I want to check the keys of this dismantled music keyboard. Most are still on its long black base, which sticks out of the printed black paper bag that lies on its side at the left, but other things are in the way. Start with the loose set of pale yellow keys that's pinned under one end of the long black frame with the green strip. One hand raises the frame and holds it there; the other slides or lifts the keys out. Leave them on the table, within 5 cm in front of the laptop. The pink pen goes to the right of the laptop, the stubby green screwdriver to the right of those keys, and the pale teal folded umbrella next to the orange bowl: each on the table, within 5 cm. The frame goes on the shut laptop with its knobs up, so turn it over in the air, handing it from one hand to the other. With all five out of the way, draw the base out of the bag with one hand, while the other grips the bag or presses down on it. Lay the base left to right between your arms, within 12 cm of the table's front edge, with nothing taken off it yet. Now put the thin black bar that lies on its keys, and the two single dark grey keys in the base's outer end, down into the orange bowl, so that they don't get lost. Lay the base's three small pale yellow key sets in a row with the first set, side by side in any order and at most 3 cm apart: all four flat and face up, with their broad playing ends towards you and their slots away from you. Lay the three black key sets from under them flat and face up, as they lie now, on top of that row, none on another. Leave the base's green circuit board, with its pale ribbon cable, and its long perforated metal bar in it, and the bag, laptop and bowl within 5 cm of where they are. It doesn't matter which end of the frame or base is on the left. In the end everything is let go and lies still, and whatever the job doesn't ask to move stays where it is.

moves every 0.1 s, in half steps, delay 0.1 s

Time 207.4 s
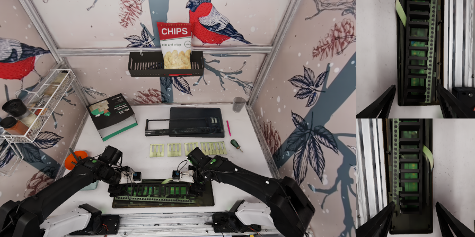C549 R512700323462593501504500600075 L444700322540592500502499400075

R491500491498494506500 L507500492497504495500
R492500491498494506500 L507500492497504495500
R494500492498496506500 L505500491
R496500494 L504500493
R497498497 L503498497
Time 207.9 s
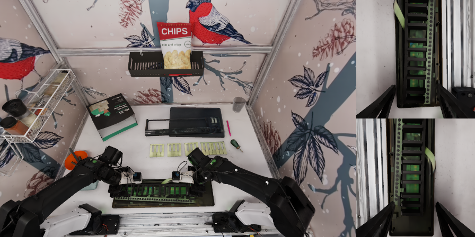C549 R512701322460592499502502600075 L445701321541591499501498400075

R496498499
R497498501
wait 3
R499504497 L499504502
R498508493 L501508504502504501500
R497514491 L503512505
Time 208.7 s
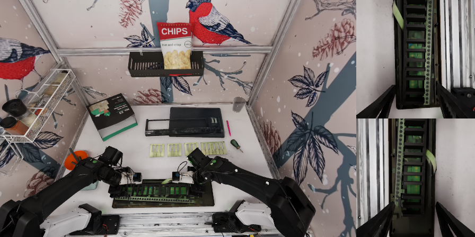C549 R511700321459591499500501600075 L445700320542591499500498400075

R497516491 L502516507500506500500
R499510496 L501514504
R499504502 L501510504
R501502504 L501506503
R501502504 L499506502
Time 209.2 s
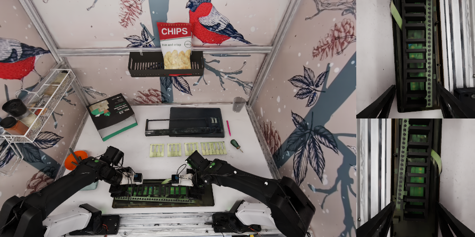C549 R510702320458591498499502600075 L446702321542591498497499400075

R503502503 L497506501
R503502503 L498506499
R503502503
R503502503
R503502503
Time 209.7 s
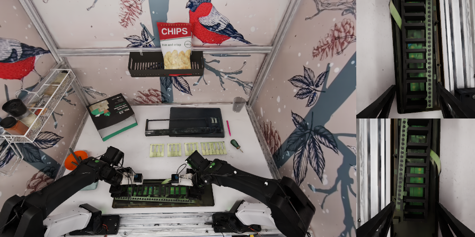C549 R510702320459591499501502600075 L446703321542591497497499400075

R504502501
hold
R502514501 L500512500
R499522502 L500522500
R500522500 L500522500
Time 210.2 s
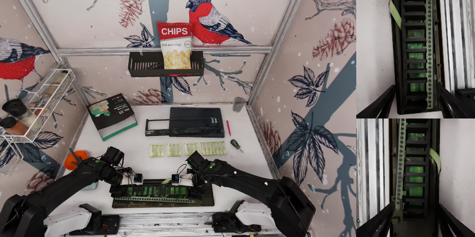C549 R511704320459591499501501600075 L446705320542591496497497400075

R497522503 L501518504
R497522503 L504514508
R497524503 L502516507
R499524502 L501516504
R497522503 L503516505
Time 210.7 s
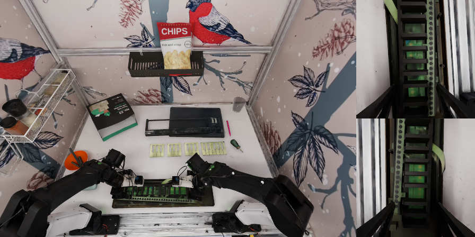C549 R511707320459591499501501600075 L446708320541591496497497400075

R497522503 L503516505
R497516501 L503510505
R499510502 L502504507
R499506502 L502498507
R499506502 L501498504
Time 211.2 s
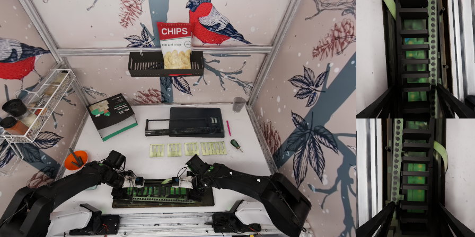C549 R511709320458591500501501600075 L446710321542591497497498400075

R500506500
R500506500
R500506500
hold
hold
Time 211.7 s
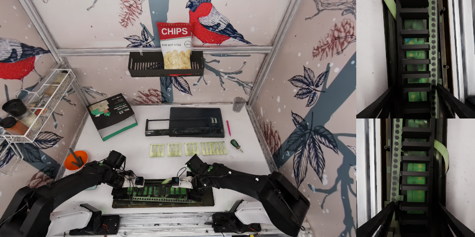C549 R511710320459591499501501600075 L446710321542591497497498400075

hold
hold
R500500500500500500474 L501498503500500500475
R500500500500500500474 L501498503500500500475
R500500500500500500486 L501498503500500500487
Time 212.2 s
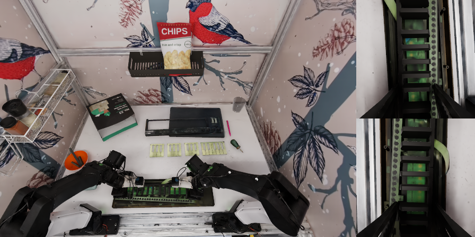C549 R511710320459591499501501600057 L446711321542591497497498400057

R500498500500500500493 L501498503500500500492
R500500500500500500493 L501498503502500501492
R500498500500500500493 L501498503502500501493
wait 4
R506486500 L493486502
R513476500 L487476502
R513450500 L489452503
R507424504 L491438497
